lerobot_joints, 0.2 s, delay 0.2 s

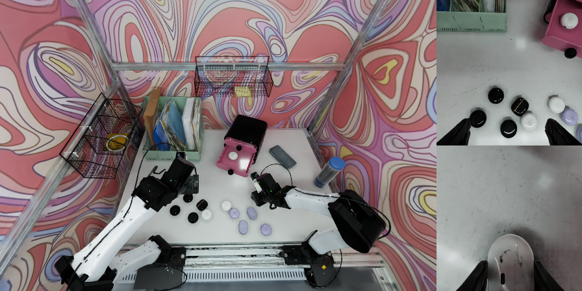R joints 36 85 34 -10 4 8, 263 -131 21, 44 22 -87, 45 -90 -1, 41. L joints -37 57 65 -63 -18 -29, 226 193 244, 61 -9 -79, -7 -100 6, 72. Camera -127 67 881, 64 -1 -77, -1 -100 0
{"right_j1.pos": 35.7, "right_j2.pos": 85.0, "right_j3.pos": 33.9, "right_j4.pos": -10.1, "right_j5.pos": 4.2, "right_j6.pos": 7.8, "right_grip.pos": 43, "left_j1.pos": -37.2, "left_j2.pos": 57.4, "left_j3.pos": 65.2, "left_j4.pos": -63.2, "left_j5.pos": -17.5, "left_j6.pos": -29.2, "left_grip.pos": 76}

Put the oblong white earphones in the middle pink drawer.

{"right_j1.pos": 36.9, "right_j2.pos": 75.4, "right_j3.pos": 38.8, "right_j4.pos": -23.4, "right_j5.pos": 6.8, "right_j6.pos": 10.5, "right_grip.pos": 27, "left_j1.pos": -49.9, "left_j2.pos": 64.7, "left_j3.pos": 59.5, "left_j4.pos": -65.4, "left_j5.pos": -29.3, "left_j6.pos": -59.3, "left_grip.pos": 76}
